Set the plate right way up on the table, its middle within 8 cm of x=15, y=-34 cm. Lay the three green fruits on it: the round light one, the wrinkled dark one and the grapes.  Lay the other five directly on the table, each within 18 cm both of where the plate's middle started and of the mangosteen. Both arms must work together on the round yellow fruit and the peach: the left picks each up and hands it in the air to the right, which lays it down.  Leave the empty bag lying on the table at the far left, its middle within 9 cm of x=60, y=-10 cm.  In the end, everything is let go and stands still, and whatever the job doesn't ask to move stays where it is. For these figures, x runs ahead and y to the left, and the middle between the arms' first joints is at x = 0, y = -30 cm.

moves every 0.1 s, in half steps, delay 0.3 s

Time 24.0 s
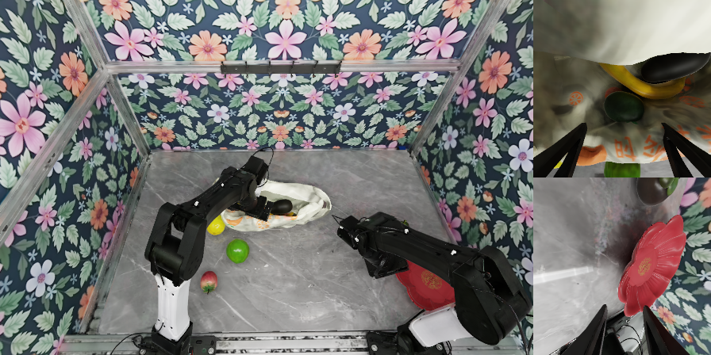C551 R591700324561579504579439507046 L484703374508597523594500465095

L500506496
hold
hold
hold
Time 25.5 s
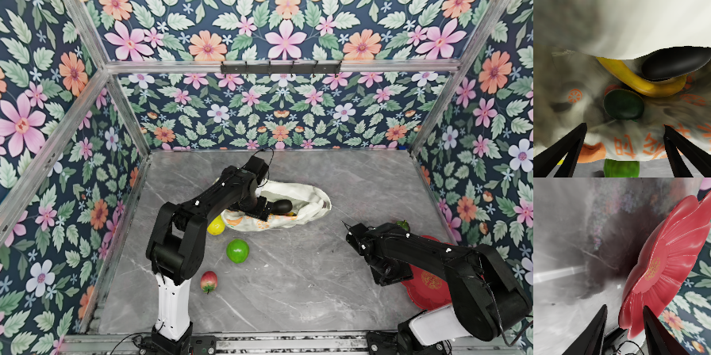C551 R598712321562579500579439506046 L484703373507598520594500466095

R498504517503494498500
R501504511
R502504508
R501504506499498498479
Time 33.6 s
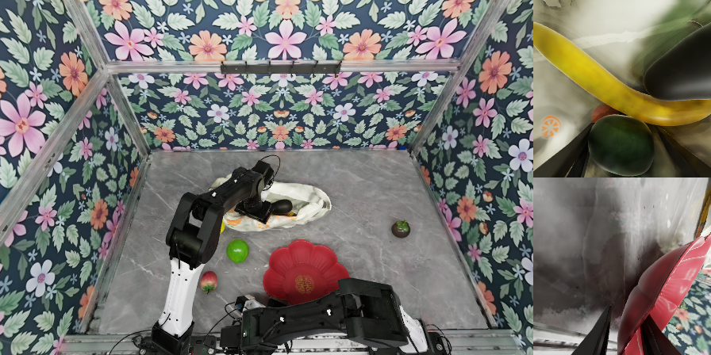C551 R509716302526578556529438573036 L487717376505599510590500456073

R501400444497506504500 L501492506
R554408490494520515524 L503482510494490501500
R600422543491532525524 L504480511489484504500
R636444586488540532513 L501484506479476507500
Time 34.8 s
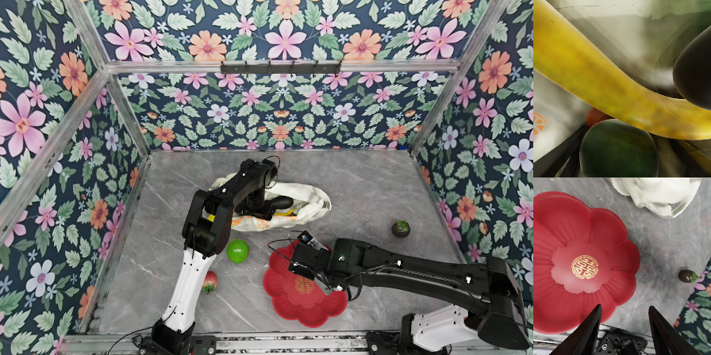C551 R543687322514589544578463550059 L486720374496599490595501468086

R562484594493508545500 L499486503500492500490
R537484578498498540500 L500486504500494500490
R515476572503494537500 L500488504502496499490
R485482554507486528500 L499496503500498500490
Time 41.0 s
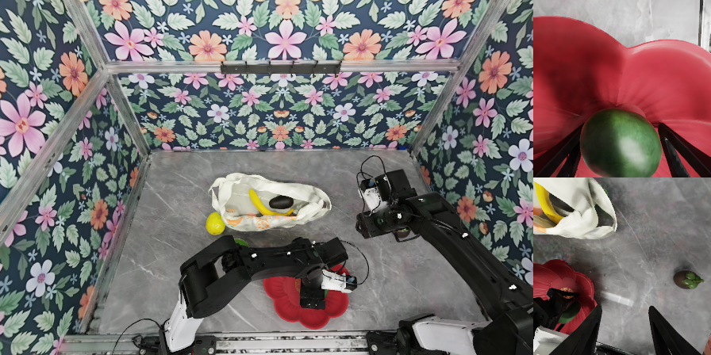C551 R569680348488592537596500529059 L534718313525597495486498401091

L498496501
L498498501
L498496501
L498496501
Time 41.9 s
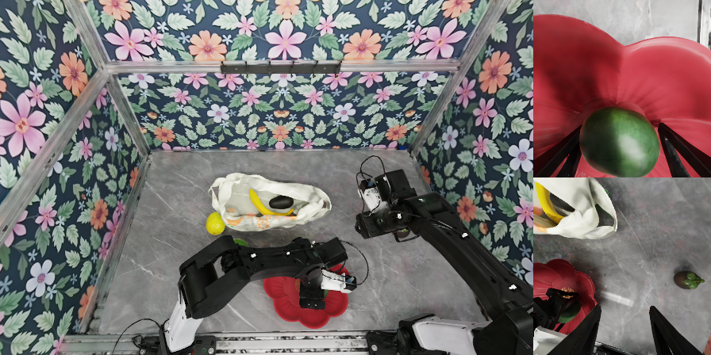C551 R568681348488592537595500531063 L533717313524597494486498401091

R377506588513420470500 L395388541503448496500
R372506590515416469500 L348438551500426500500
R374510589514414467500 L334470556498414501500
R376514586511412466500 L335494558499408498500
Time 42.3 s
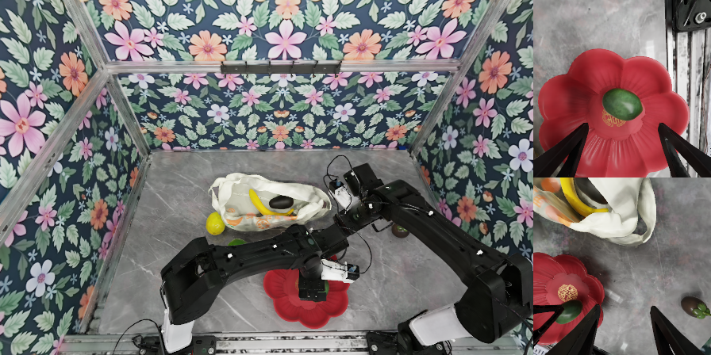C551 R555684353487595529585495553064 L532701314528596497487500401091

R378518578509410463500 L342500562500406496500
R387526573506410462500 L348506565502406492500
R391536568503410461500 L353508569504406491500
R426562560501430465500 L367524570506412490500
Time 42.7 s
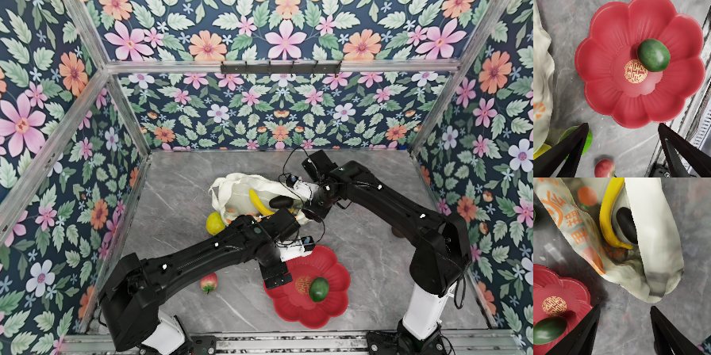C551 R530687369487595529549481585064 L502692323527596511532501405091

R460588552499448470500 L380536572506418490500
R498594533495468475500 L434550562505446493500
R507582533497480483500 L481556556506470494500
R505546525502488492500 L513538543509488495500
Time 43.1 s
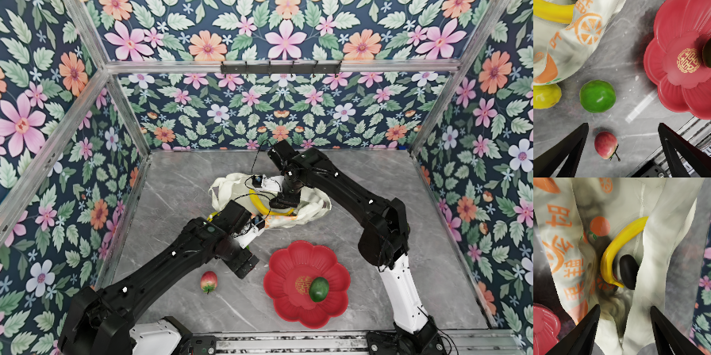C551 R510693382487595528511474596064 L476695331521595523573501432091

R502520524505494497500 L516522532507494496500
R502508520505496497500 L513504527507494496500
R502510512503496496500 L510500522505496497500
R503510510503496496500 L510502517
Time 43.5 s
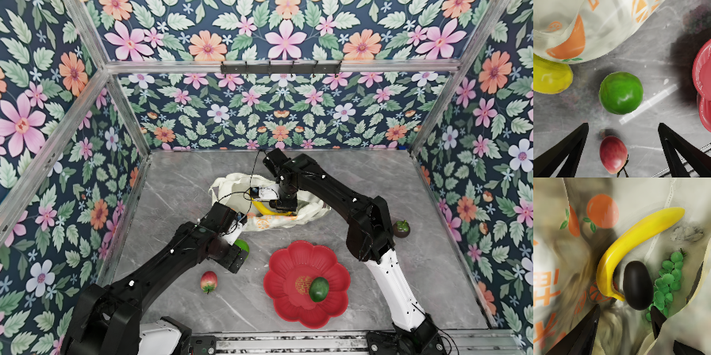C551 R510704384492597523500477597064 L469702336518595527583500445091

R503510510503496496500 L508502514
R503510510 L507502512
R502510508 L505500509
R500508504 L504496507
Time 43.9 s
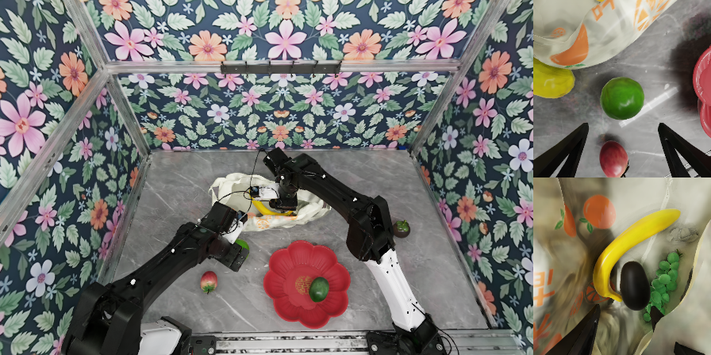C551 R510704385491597525499475597064 L470703338519594529584500446091

L503494505
R498494501 L502494503
R498494501 L502496503
R498494501 L502496503
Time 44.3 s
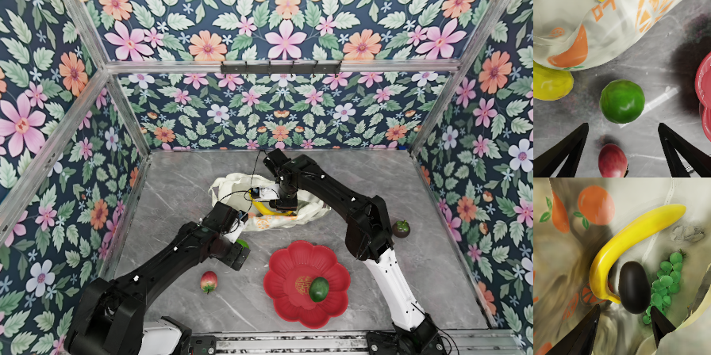C551 R511706386493597525498475597064 L470704339519594529585500447091

R498496501
R500496500
hold
hold
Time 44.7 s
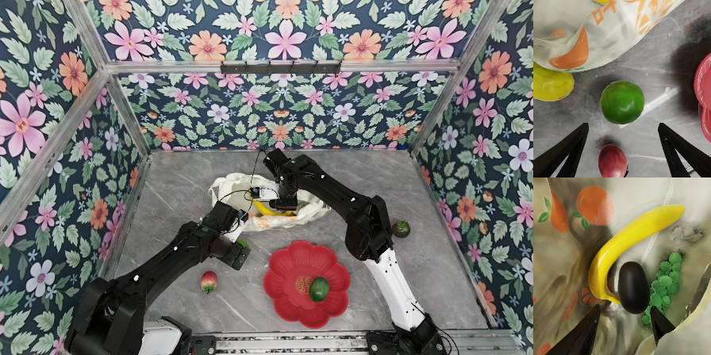C551 R511706386492597525498475597064 L470703339519594530585500447091

hold
R501500506504494495500 L505516509
R502502512508486491500 L511530519
R503516526514480485500 L515546523
R502530536518474483500 L515552523
R501548534513480486500 L512552521
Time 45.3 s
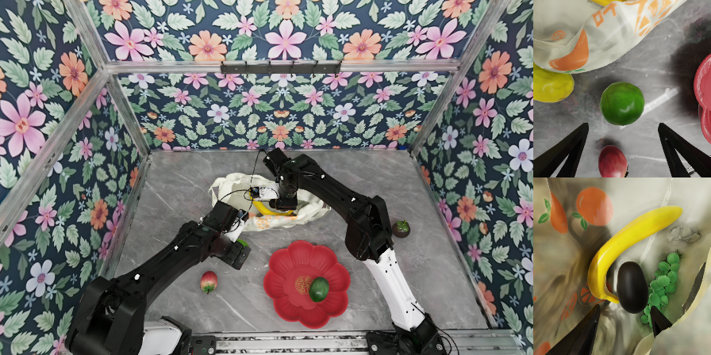C551 R511705386492596526496474596064 L471704340519594529585500447091

R501564527506486490500 L509554516
R502572520501492493500 L504540507502498499495
R504570519499496494500 L500526500502500499495
R503550514 L497514495
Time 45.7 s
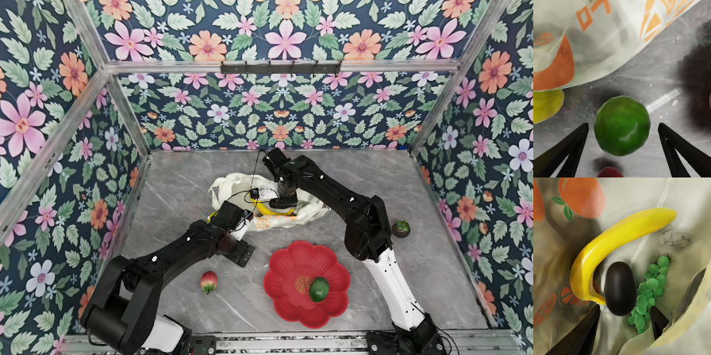C551 R510707391494594533485466593064 L474711344519594529584500446091

R502534508 L495512491
R504522503 L493514488497500502495
R503522501 L492514486497500502495
R504522500498500497495 L493512488497500502490
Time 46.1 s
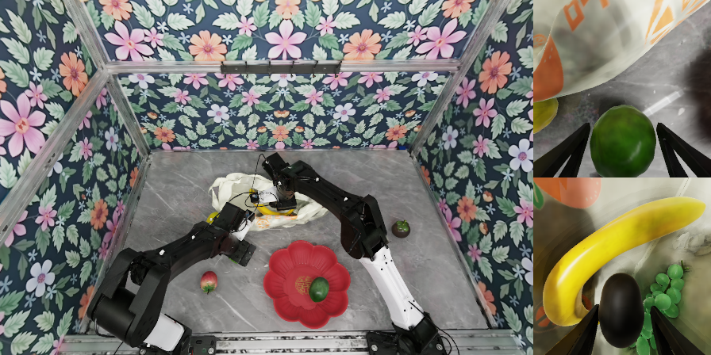C551 R510714394495594533483466593064 L475713346520593531584500446087

R504522500498500497495 L496506493498500501490
R504522500498500497490 L499500498500500500490
R504522495496500497490 L500498500500500500490
R506520494496500497490 L500498500500500500490
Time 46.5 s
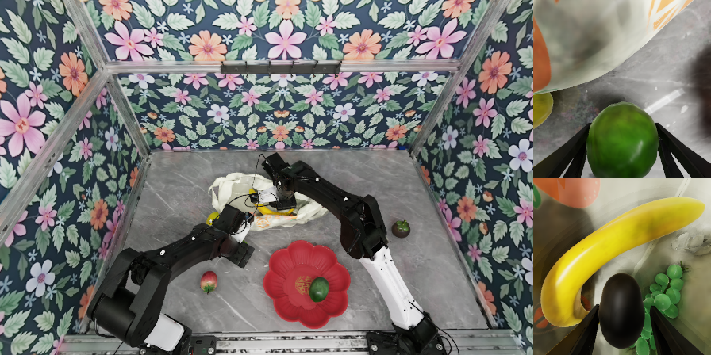C551 R510714394495594534482465592061 L474715345519594530584500446077

R506516494496500497490 L500500500500500500490
R507516492496500497490 L500500500500500500490
R507516492496500497490 L500500500500500500495
R507516492496500497490 L500498500500500500495
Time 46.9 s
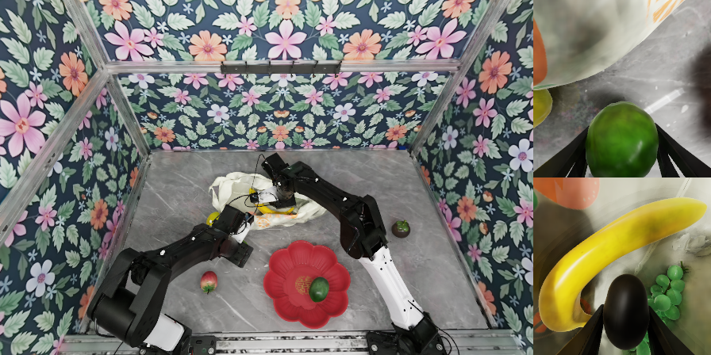C551 R510714395495594535482465592050 L474715344519594530584500446072

R507516492495500496495 L500498500500500500495
R507516492495500496495 L500500500500500500505
R507516492495500496495
R507516492495500496505
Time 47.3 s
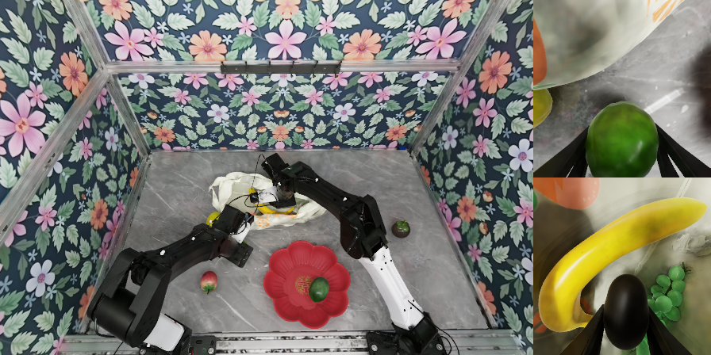C551 R510715395494593535482464592048 L474715344519594530584500446071

R507516492
R507516492
R506502494 L500474500
R504488495 L500448500
R504474495 L511400491500504500500
R504460495 L524360489503508498500
R503436477 L564372455502524499500
R499414462 L593406416497536502500
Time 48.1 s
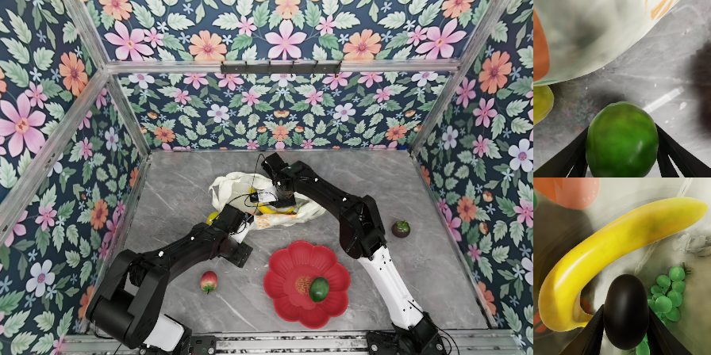C551 R510714395495594534482465592049 L474713344518594529584500446071

R490392434 L613456383490546506500
R480362412506502506500 L617478381490546506500
R493330394508510509500 L618486392495544503500
R512314390510518510500 L626490402497542502500
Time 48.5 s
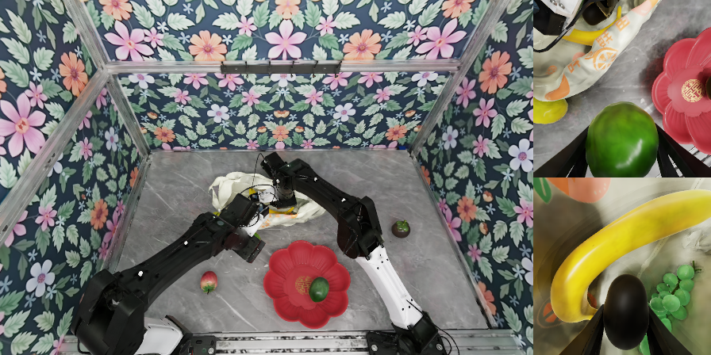C551 R511714393499595530481470594049 L487694338526592530574501433071

R579354416509542511500 L614530417499536503500
R635402438505560509500 L600564432498530501500
R674448455502574508500 L560590468500516500500
R677462476506580510500 L533602493
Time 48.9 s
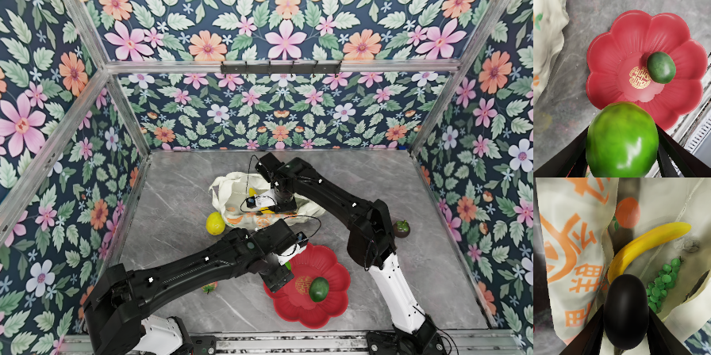C551 R510697378499595530482470594049 L508693318531593518551500414071

R667462482511578512500 L516586507
R657458481514576513500 L519564513505498493500
R654460480514574513500 L522530515506498490500
R657464478514574513500 L520512514504498491500
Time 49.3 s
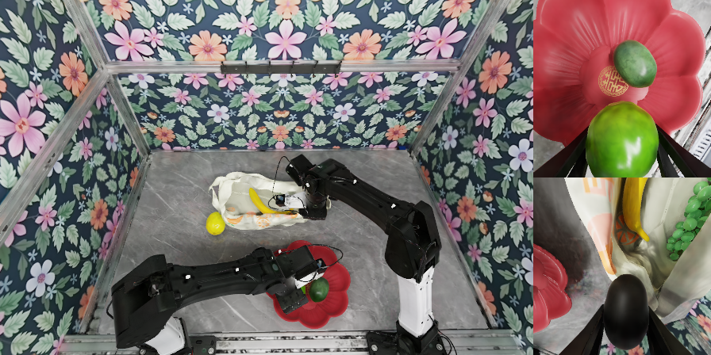C551 R538694368511597523514475596049 L515707310529595512540499408071

R658468475513574511500 L512504509502498495500
R659472472512574509500 L506506506
R654474473511572508500 L502508503500498500522
R653478471509570508500 L500508504500498500522
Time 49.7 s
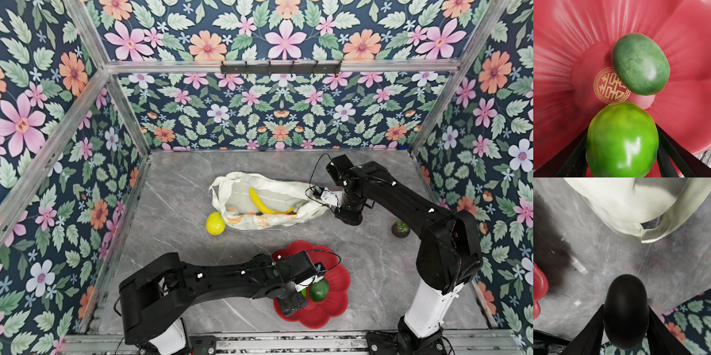C551 R562694365517597519546475585049 L517712310532594514540500408071

R653480469508568507500 L499508503500498500514
R651480470508568507500 L498506501
R648482469508566507500 L498504501
R648484469507566508500
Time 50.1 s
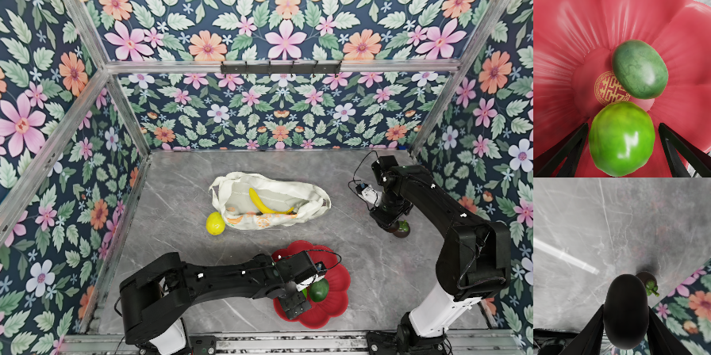C551 R595695360523597509579476557049 L518712311533593514540500408092

R627518477506558506500
R605552487506550506500
R554576497507530505500
R516586507508514502500
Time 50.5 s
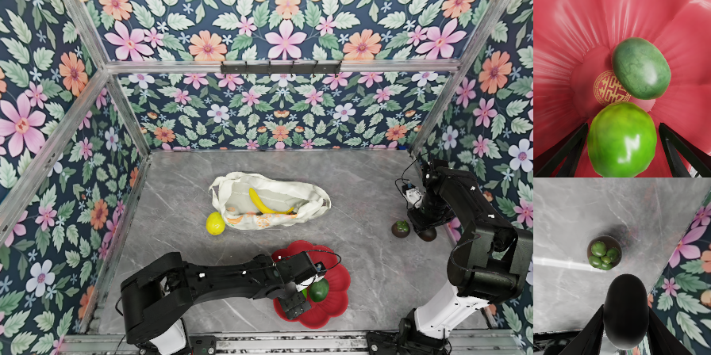C551 R623696354523597500595477523049 L518713311533593514541500409092

R494568515512504500500
R495548524515502498500
R497516527517502497500
R497498527515502498500
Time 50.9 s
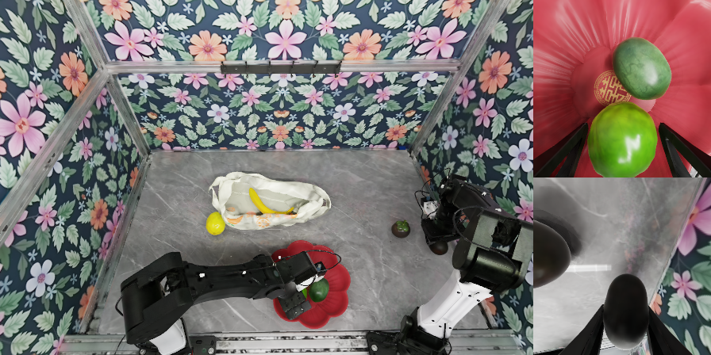C551 R634709350521598492598480508049 L518713311533593514541500409092

R497498527515502498500
R496498525515502498500
R497498527515502498522
R497498527515502498522
R495496524513502499514
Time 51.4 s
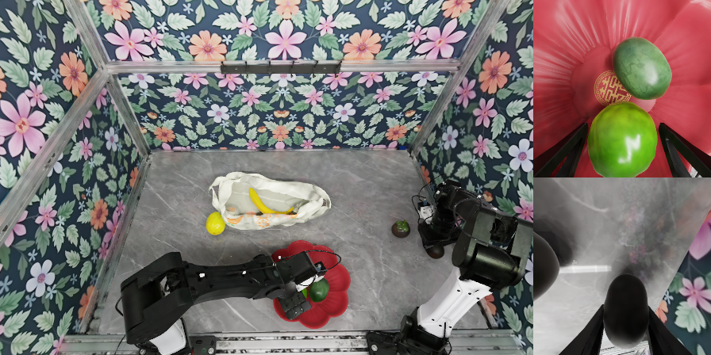C551 R634715349521598492598480508049 L518713311533593514541500409092

R492490514507502501500
R490490503
R494490497
R497490495
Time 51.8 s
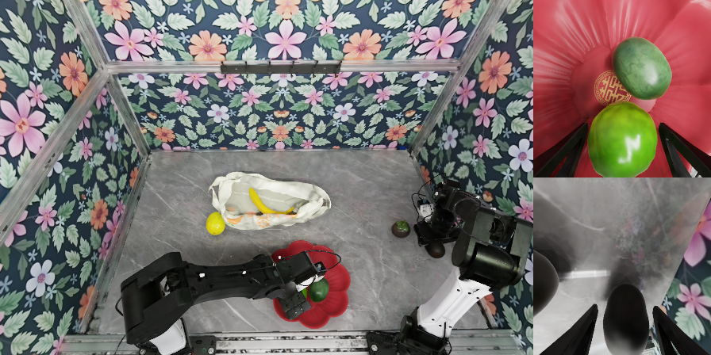C551 R634716353522598498597478506069 L518713311533593514541500409092

R499490494
R499490494
R500490496
R501492497
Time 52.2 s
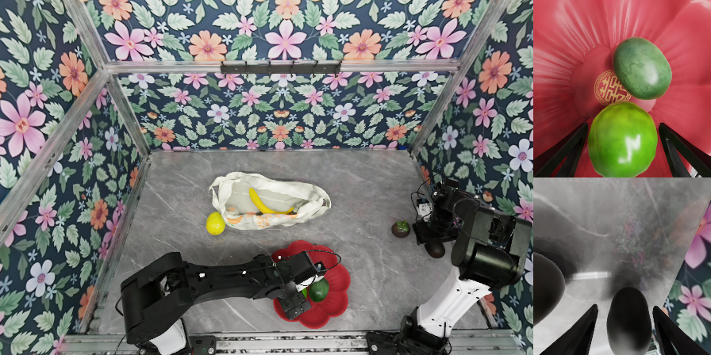C551 R633716353521598499598479505069 L518713311533593515541500409092

R502494499
hold
hold
hold
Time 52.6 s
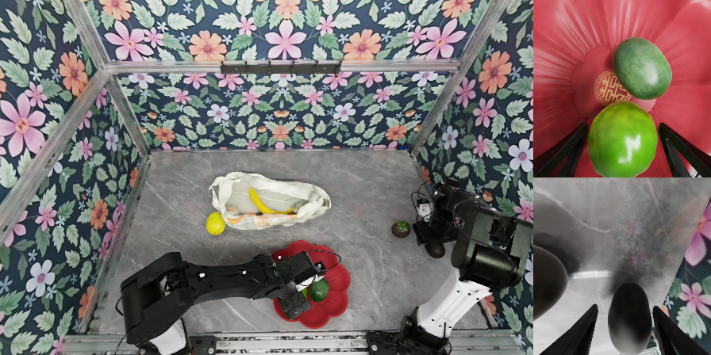C551 R633715352521598498598479505069 L518713311533593515541500409092

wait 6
R499474503 L496474497
R497448504 L494448497
R492400502 L486398496
R484366500 L488348500503498496500
R434378501501492506495 L452350529506472490500
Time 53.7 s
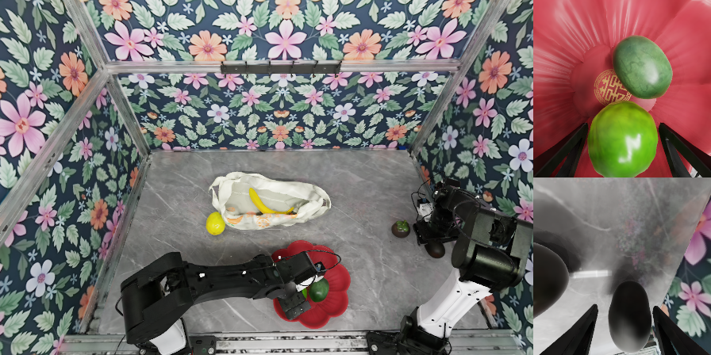C551 R633714352521598498598479505069 L517713311532594514541500409092

R385410500500486512495 L407386555504446491500
R339462499496480518492 L362448578503422496500
R325492507498480522495 L351486586503412496500
R324504514505482520500 L354508587502408495500
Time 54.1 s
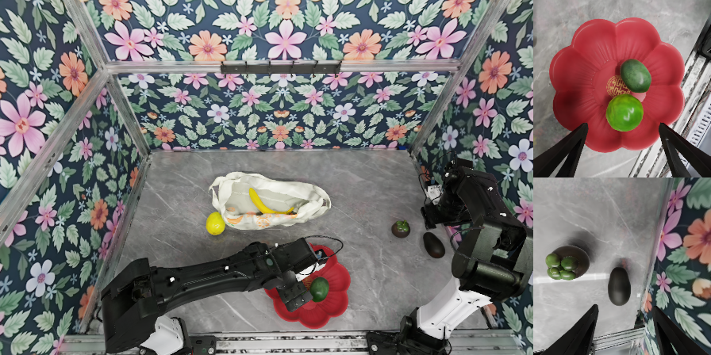C551 R632695356524597505597476505068 L517696312535592516543500410092

R329508518506486519500 L363508591506408490500
R327510519509486520500 L371502598510408485500
R330510524509486520500 L376500602514408483500
R330510532511486519500 L379502607516408484500
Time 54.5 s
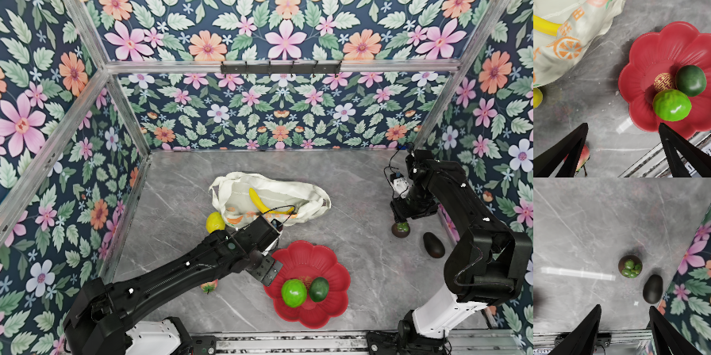C551 R601689360515598510596483523061 L491692328524591533582499442092

R328508542514486520500 L380504609518408483500
R326510550514486520500 L393520608517416486500
R326512550514486520500 L402538608514424488500
R324512551514486520500 L441548591513452490500
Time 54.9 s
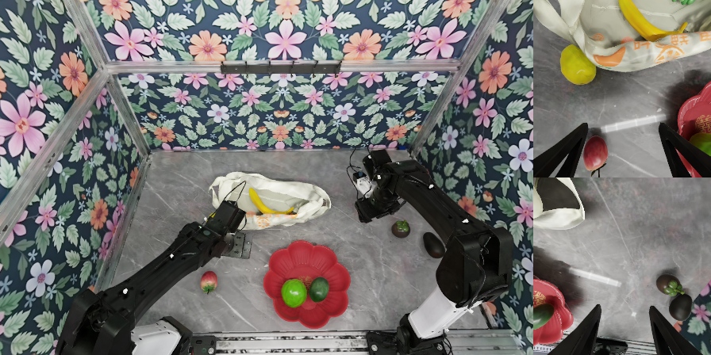C551 R573688361505599516593489536061 L468695343508590544599496490092

R322512550514484520500 L472548577515474494500
R321510548514484520500 L500522553516490496500
R319510549514482520500 L507500537514496497500
R322516547514482520500 L508484526512498498500
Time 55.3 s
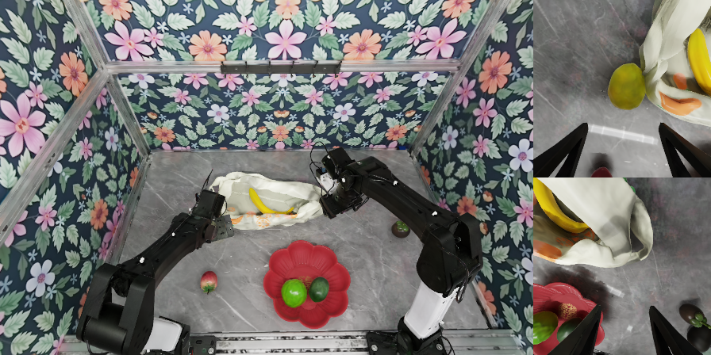C551 R546688367495597522588493547061 L453704357494589545596493527092

R322520547514482520500 L505484518511500499500
R356554549509486516500 L505486513509500500500
R384582551507492512500 L504488511507500501500
R426598548502498508500 L502490508
